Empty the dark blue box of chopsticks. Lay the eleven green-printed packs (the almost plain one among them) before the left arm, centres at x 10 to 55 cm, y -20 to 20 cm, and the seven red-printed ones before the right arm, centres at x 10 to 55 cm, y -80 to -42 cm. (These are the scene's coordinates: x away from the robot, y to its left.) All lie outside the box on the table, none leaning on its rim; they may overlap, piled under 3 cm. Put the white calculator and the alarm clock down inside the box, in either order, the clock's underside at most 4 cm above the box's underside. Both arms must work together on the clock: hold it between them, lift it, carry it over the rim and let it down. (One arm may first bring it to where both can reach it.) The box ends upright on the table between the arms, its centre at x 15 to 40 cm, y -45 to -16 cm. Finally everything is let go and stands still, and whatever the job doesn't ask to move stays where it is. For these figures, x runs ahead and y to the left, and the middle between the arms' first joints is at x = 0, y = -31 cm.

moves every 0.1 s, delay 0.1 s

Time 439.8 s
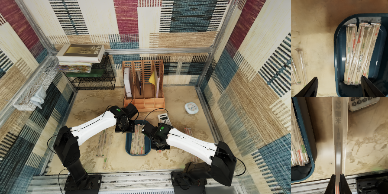C551 R522703318506599515599495491008 L469701342504599512600497499069

R531498497502495504492 L526507500498498504500
R530498498501495504492 L527507499498498504500
R530499497501494503492 L527507499498498504500
R531500496501494503492 L526507499498498504500
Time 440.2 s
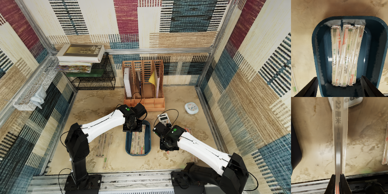C551 R532704318505599515600497491008 L479701343504599512600496499069

R532501495500493502492 L514507498498498505500
R532501495500493502492 L502507497498498505500
R531501495500493502492 L493507496498498505500
R531501494500492502492 L492506497498498505500
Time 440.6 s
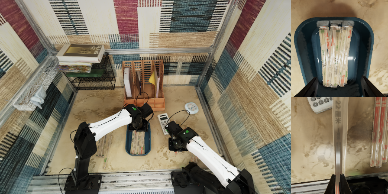C551 R545706317504599515600497491008 L486701343504599511600496499069

R531501494501491502492 L493506498498498505500
R530501495501490502492 L493506498499498504500
R529502495501489502492 L495506499499499504500
R528502496501489503492 L496505500
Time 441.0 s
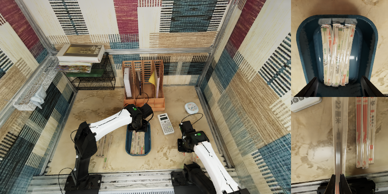C551 R556707316504599515600497491008 L485702343502599510600498501069

R527502497501488503492 L497504499
R527501499502487503492 L498502500
R526501501503487502492
R527502503504487502492
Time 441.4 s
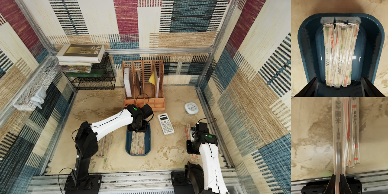C551 R568708314503599513600498491008 L484703343499600509600501501069

R527505504505487502492
R528507506506487502492
R525512507506488501492
R523517509507488500492
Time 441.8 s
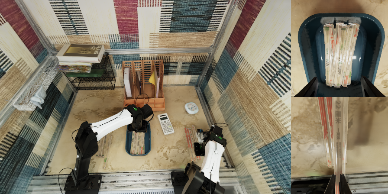C551 R580713311499600510600501496008 L484703343499600509600501501069

R517521511507490499492
R512520512508492499492
R509517513508494499492
R507508513508496498492
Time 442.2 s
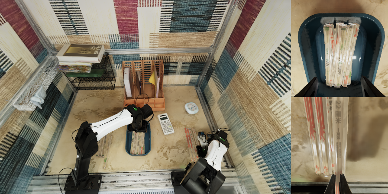C551 R583720310497600509600503502008 L484703343499600509600501501069

R505506513507498498492
R503506512507498499492
R501507510506499500492
R500507509505499500492
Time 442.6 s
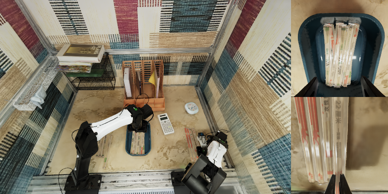C551 R584724311499599511600501504008 L484703343499600509600501501069

R501505510506499500492
R501505510506500500492
R501505509505500500492
R500503509505500500492
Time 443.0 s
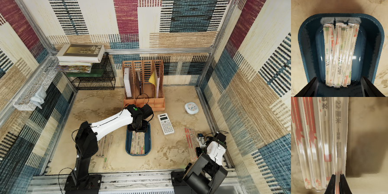C551 R585727312499599512600501504008 L484703343499600509600501501069

R499501507504500501492
R499499506504500501492
R498498505503500501492
R498498504503500501492
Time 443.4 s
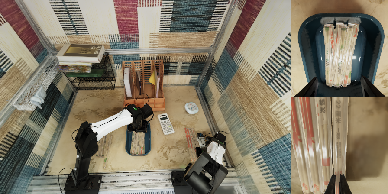C551 R585728313499599514600500504008 L484703343499600509600501501069

R498498504503500501492
R498498504503500501492
R499498504
R499498504
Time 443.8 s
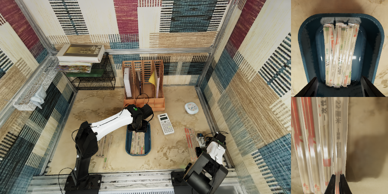C551 R585728313498599514600501505008 L484703343499600509600501501069

R500498503
R501498502
hold
hold
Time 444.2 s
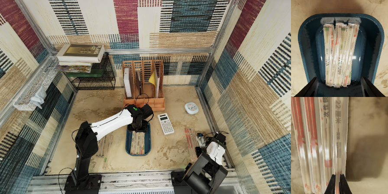C551 R584727313498599516600501505008 L484703343499600509600501501069

hold
R501500500500500500514 L500506491503503499460
R501500500500500500510 L500511482506506499460
R501500500500500500507 L499520478507507499466
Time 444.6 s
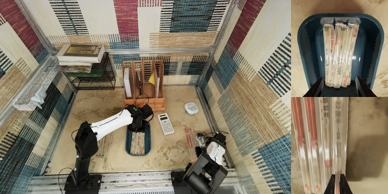C551 R584727314498599516600501505019 L483705341499599510600501500031

L502523481507507499487
R500485500 L505523494507504497493
R500470500 L504524502505501498500
R501456501 L503522505504500498500
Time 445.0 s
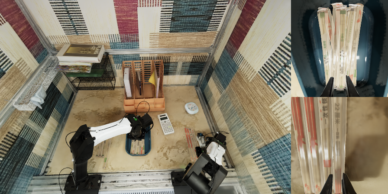C551 R585726314498599516600501504017 L483711335499599513600501494019

R498451501 L503522504504500498500
R492453497497500502500 L501527502
R487456494496500504500 L499529501
R478463498495500504500 L500522501
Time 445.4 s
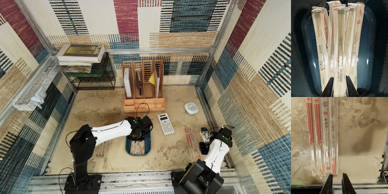C551 R587711316502598520600498505017 L484716335502599516600499494018

R472469503495501504500 L500517501
R475481501495502503500 L499514500
R479489501495505502500 L497514499
R483493501496506500500 L496514498499501503500
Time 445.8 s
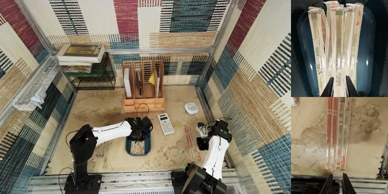C551 R579702319497598518600501508017 L485717336504598517600497494018

R483494505497505499500 L495515498499501503500
R491493504498505498500 L495513497499501503500
R495494504498506498500 L496510498
R496494504499505498500 L499504500
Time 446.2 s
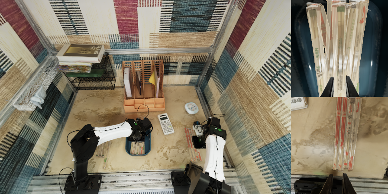C551 R573702320496599516600503507017 L484721335501599516600500494018

R495495504499504498500
R495496504499503498500
R496496505499503497500
R497496506499503497500
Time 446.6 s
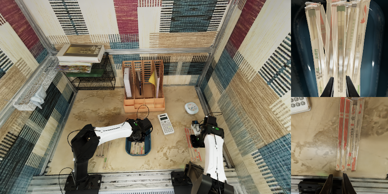C551 R570702321496599515600503507017 L484721336502599517600499493018

R497495506499503497500
R500495505499503497500
R502495504500503497500
R504496503500503497500
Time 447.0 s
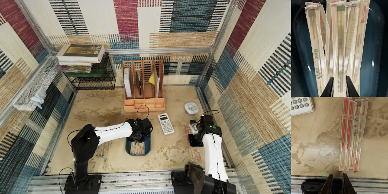C551 R568701322496599515600503506017 L484721336502599517600499493018

R504496503500502497500
R504496503500502497500
R504496503
R504497503
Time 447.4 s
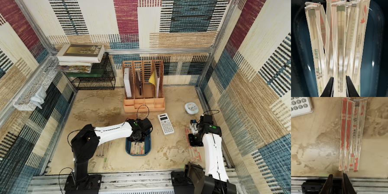C551 R569701323498599515600502505017 L484721336502599517600499493018

R503498501
hold
hold
hold
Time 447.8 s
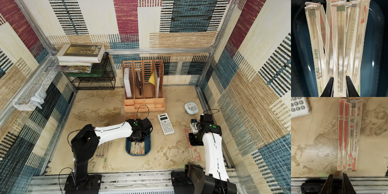C551 R570701323500599515600500503017 L484721336502599517600499493018

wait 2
L500502499
L500505498
L500506498
L501509498
L501510497
L502509497
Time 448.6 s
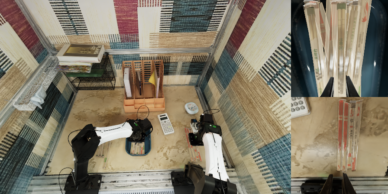C551 R570700323500599515600500503017 L484722336501599517600500493018

L501506498
L502503500
L501502500
L501502500
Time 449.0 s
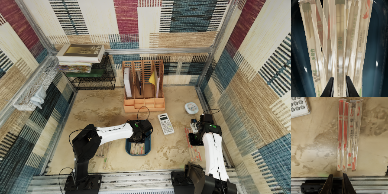C551 R570700323500599515600500503017 L484724335501599516600500492018

L501502500
L500502500
hold
hold
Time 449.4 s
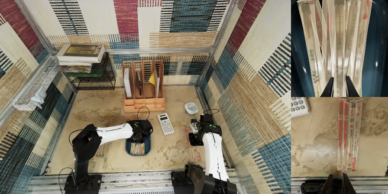C551 R570700323500599515600500503017 L484724335502599517600500493018

L500501500
L500502500
hold
hold
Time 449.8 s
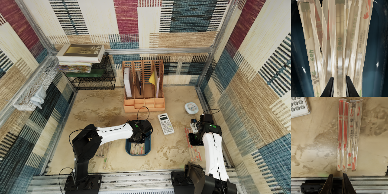C551 R570700323500599515600500503017 L484725335502599517600499493018

hold
hold
R487500503500500501540 L500500499500499501482
R475501506499500501540 L500500499500499501482
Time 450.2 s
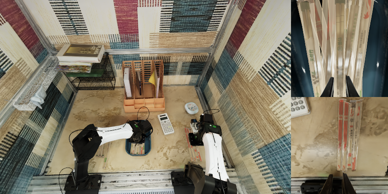C551 R569700323499599515600500504036 L484725335502598517600499493009

R471501507499501500533 L500485499499500501492
R476501507499504499513 L500470499499500501492
R481501507500507499507 L500456500499500500492
R490501506500507498500 L502460501
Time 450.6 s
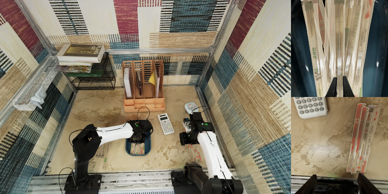C551 R558701325497599513600502509069 L484721335500599516600501493009

R489501507501507498500 L497455499
R486501509501506498500 L492448498
R482500510502505498500 L492441499
R478500513502505498500 L484445501502500496492
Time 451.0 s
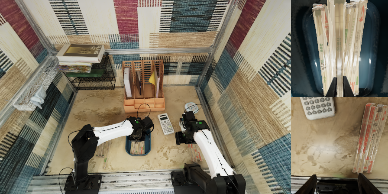C551 R553701325497599511600502508069 L484714335498599515600503493009

R474501514502506498500 L473456500502500497492
R470501516502506498500 L463468498
R469501516502507498500 L457476498
R469501516503508498500 L457482498
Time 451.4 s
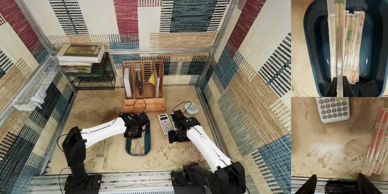C551 R541701328498600509600501509069 L476703335500599517600501495009

R469501516503507498500 L460484498
R469501516503507499500 L462486498500502498492
R468501517503507499500 L463488498501501497492
R468501517503507499500 L464492499501500497492
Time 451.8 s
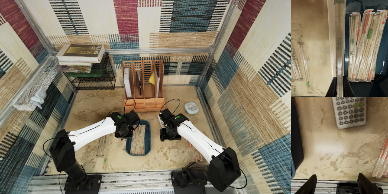C551 R531702330498600509600501508069 L464702334498599516600503496009

R467501516503506498500 L465494499501500496492
R467502516503505498500 L468495501502500495492
R468502516503505498500 L469495501502501495492
R468503516502505498500 L469495501503501495492
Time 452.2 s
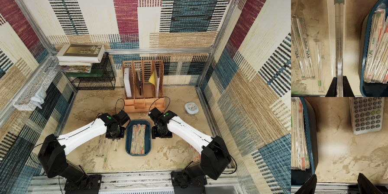C551 R519702333499600508600501507069 L451704334496599514600504500009

R468503515502505498500 L469495502503501495492
R467503514502505498500 L469496502503501495492
R468503513502504498500 L470497502503501496492
R469503513502504498500 L470499502503502496492
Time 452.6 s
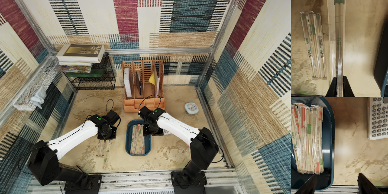C551 R506702337498600508600501506069 L439705333496599514600504503009

R470504513501504497500 L471500502503502496492
R471505512501504497500 L472504503503502496492
R471505511500503496500 L473506503504502496492
R472505509500503496500 L476511503504503496492
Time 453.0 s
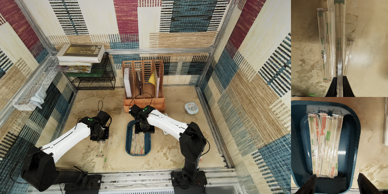C551 R494702341497600509600503504069 L427709332495599512600504506009

R471505510500503496500 L478513504505503495492
R484506506500503495500 L481516506505504495492
R496507503500503495500 L483517508506505495492
R507506500500503495500 L492509510507505496492
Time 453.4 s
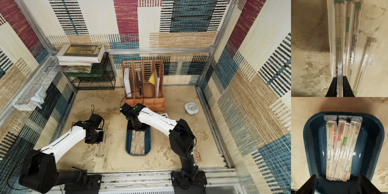C551 R483702344496600509600503504069 L417717330496599510600504508009

R508505500501502495500 L495509511507505496492
R507505501501502496500 L496509512507504496492
R507505502501501496500 L494512509506503497492
R506505502501501496500 L497507508504503497492
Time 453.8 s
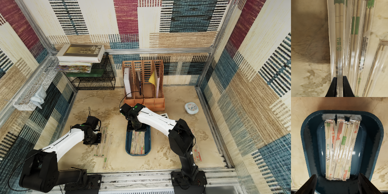C551 R484702343498600509600502502069 L413722331497599513600503506009

R505505501501501497500 L498505509504503497492
R504505500 L498504509505502497492
R502505499 L497505507504502497492
R501504499 L498506505503502497492
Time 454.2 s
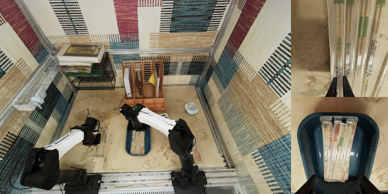C551 R485703344500600510600499501069 L412725331497599513600502505009

R500502499 L498505507503502497492
L499504507504502497492
L498504506504502497492
L500502506504502497492
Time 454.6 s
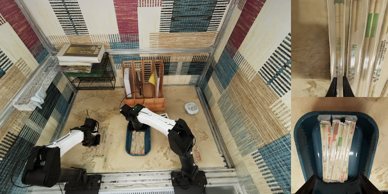C551 R485703344501600510600499501069 L411727332497599514600502505009

L500500504503502498492
L502499503502501498492
L502499502
L501499502
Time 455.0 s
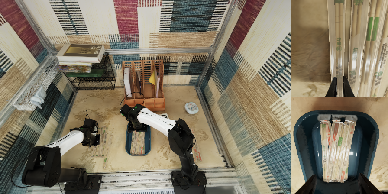C551 R485703344501600509600499502069 L410728332498599515600502505009

L501499502
L501499501
L501498501
L501498501
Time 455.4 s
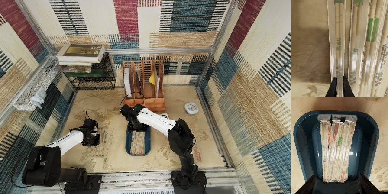C551 R485703344501600509600499502069 L410728333498599516600501504009

L501498501
L501498501
L501498501
hold
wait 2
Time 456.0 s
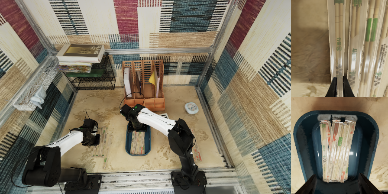C551 R485703344501600509600499502069 L411728333499599516600500504009

hold
hold
hold
hold
R502503489501502500460 L500500500500500500514
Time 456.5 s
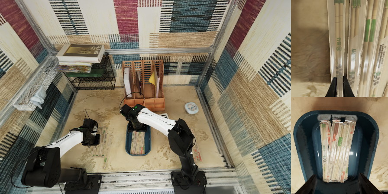C551 R485703344501600509600499502069 L411728333499599517600500504009

R505505479502503500460 L500500500500500500510
R507504471503505501467 L500500500500500500508
R505494473507507504487
R502488482510508506493 L500485500
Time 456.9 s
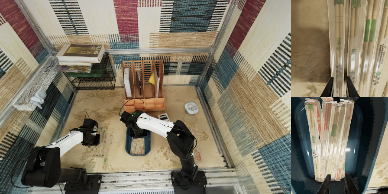C551 R489710334507600505600493501021 L411728333499599517600500504019

R500489487510508506500 L500470500
R500493489509508505500 L500456501
R500493496507507504500 L500465503
R499497498506506504500 L502466500
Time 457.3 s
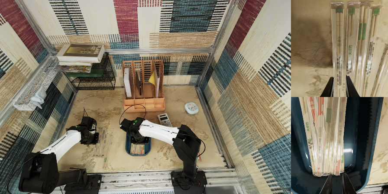C551 R490710326506599510600494496017 L411719334500598519600500504019

R499500500507505504500 L503467495496500500500
R500505496506504504500 L504458497496500500500
R499511498506503504500 L514457501
R496516504506503505500 L524464501497500500500
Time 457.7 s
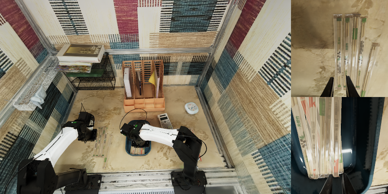C551 R492714323507599511600493493017 L411708334500598518600500504019

R494520508506502506500 L532478499496500500500
R492523509506502506500 L531489500495498501500
R492515510505501505500 L527498502494496502500
R492507510504501504500 L523500505496495503500
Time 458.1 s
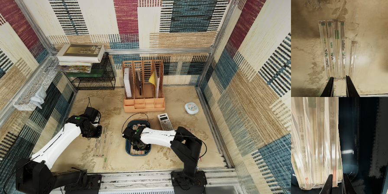C551 R493722322506599512600495491017 L422700335503599517600498499019

R492500509504501503500 L519499507498495502500
R495498508503501502500 L511498506500495502500
R497498507503501501500 L509498507500496502500
R498498507503501501500 L508499507500497502500
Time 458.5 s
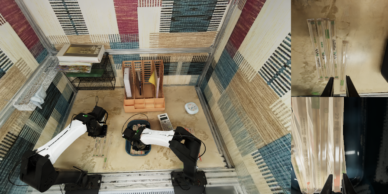C551 R491723323504599514600498491017 L429701335502599514600498500019

R498498506 L509499508500498502500
R499499505 L509499507500498502500
R499499503 L509498508500498502500
R499499502 L509498508500498502500
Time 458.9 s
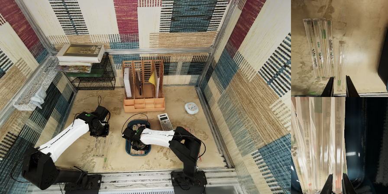C551 R491723324503599516600498491017 L432701336502599513600498500019

L508499507500498503500
L505500506500498503500
L502500505501498503500
L500499505501498502500
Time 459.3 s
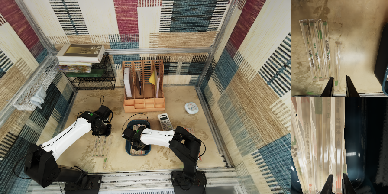C551 R491723324503599516600498491017 L434701337502599513600498500019

L499499505501498502500
L500499505
L500499505
L500499505
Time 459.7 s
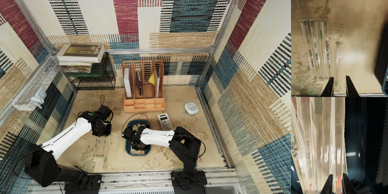C551 R490723324503599516600498491017 L434701337501599513600499502019

L500500504
hold
hold
hold
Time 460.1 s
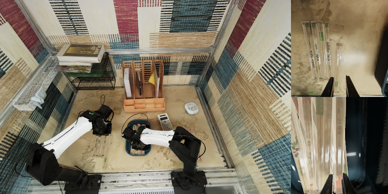C551 R490723324503599516600499491017 L434701338500599514600500502019

hold
R502501500
R503502500
R503505500
R503508499
R503509499
R505512498
R506514497
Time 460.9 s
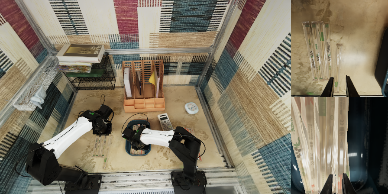C551 R489723325502599517600500491017 L434701338500599514600500503019

R506513497
R505510498
R505507498
R505506498
